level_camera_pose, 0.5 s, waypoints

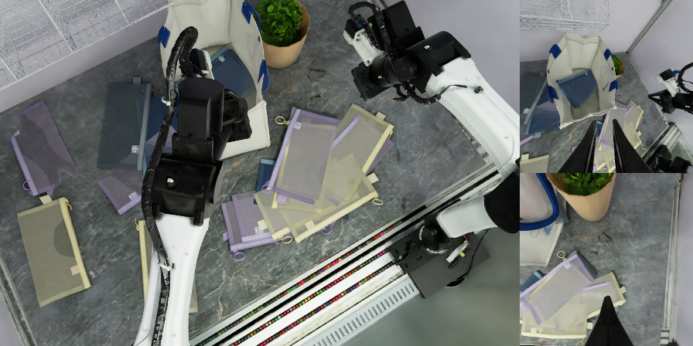R 213 828 424, -21 92 33, 85 0 53, 0. L -58 675 302, 15 65 74, 95 -31 8, 22. Camera 1010, 0 97 26, 100 0 0
R553707356479592533585500553000 L485669326515565574595469508022

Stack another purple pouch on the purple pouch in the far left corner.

R538732348504600495576500565000 L497681314522558579572436527033
